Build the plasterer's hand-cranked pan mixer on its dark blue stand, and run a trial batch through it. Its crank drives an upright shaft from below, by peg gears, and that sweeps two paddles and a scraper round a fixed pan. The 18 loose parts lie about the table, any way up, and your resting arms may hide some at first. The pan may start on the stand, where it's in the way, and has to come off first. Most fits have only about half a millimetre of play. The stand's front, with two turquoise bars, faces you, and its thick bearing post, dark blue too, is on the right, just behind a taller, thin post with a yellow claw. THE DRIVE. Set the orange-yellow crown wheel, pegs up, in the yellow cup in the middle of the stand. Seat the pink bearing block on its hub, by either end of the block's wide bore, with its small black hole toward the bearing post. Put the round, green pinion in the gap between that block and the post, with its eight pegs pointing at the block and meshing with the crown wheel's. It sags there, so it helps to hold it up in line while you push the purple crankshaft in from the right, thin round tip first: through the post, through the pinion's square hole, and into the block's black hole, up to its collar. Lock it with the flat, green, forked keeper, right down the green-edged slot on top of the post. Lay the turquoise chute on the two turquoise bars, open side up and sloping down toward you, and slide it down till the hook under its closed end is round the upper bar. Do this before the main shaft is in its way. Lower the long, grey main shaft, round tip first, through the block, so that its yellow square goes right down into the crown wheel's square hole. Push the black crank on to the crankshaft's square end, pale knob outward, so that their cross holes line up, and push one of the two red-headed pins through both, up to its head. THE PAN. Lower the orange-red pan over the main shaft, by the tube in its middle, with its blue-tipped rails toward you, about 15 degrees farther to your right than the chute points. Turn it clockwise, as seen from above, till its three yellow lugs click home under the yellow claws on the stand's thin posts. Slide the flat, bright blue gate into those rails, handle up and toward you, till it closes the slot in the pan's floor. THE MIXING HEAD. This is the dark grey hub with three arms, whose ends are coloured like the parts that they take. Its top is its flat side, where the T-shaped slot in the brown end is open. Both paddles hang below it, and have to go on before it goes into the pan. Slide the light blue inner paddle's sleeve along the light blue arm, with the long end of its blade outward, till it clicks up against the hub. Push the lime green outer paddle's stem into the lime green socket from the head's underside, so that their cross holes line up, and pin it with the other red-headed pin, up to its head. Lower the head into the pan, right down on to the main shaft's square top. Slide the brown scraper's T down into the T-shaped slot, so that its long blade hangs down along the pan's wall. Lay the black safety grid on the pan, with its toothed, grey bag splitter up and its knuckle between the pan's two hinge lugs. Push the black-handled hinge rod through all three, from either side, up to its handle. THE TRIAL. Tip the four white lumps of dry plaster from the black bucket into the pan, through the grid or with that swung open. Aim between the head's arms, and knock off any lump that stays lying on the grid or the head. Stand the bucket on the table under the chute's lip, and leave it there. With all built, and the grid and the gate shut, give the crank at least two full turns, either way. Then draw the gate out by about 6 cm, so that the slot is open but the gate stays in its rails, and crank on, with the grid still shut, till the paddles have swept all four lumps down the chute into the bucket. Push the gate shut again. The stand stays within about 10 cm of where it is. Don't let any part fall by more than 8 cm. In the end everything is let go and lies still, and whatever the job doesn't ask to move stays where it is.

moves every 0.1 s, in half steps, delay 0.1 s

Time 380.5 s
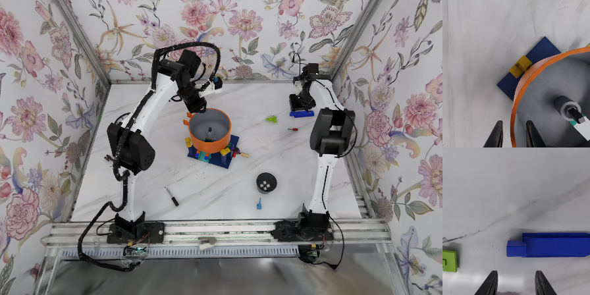C560 R589714425500596528599497510035 L486679398532593519542504409022

hold
hold
hold
hold
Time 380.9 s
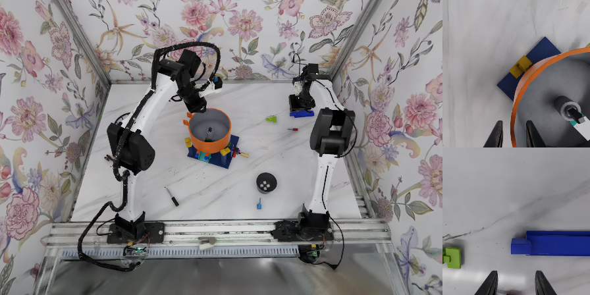C560 R588714424498596527599499511035 L486679398532593519542504409022

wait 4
R509512507500500498512
R514522512498502498512
R514534514498502498506
R512540513
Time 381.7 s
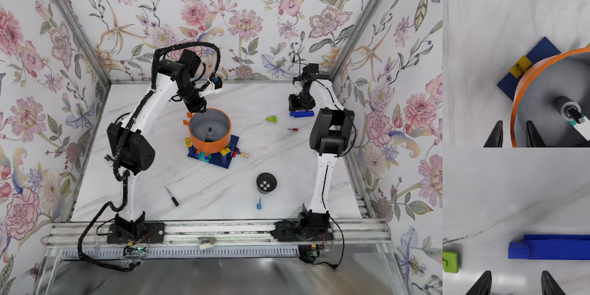C560 R589715426498596527599499510047 L486679398532593519542504409022

R502540512
R496536519502498498500
R496530519
R496526519
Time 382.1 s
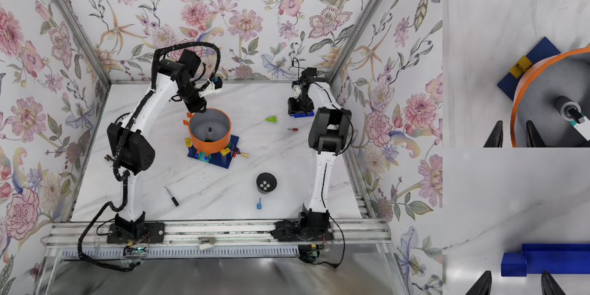C560 R590722426498597524600499510047 L486679398532593519542504409022

R496514517506498497500
R496506513
R495504509
R497504506
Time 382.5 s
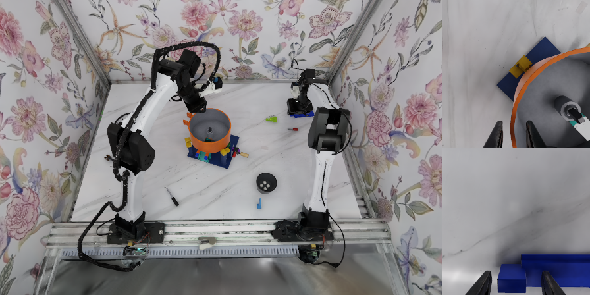C560 R590724428498597525600499510047 L486679398532593519542504409022

R497504504
R497504504
R498504502
R500506500
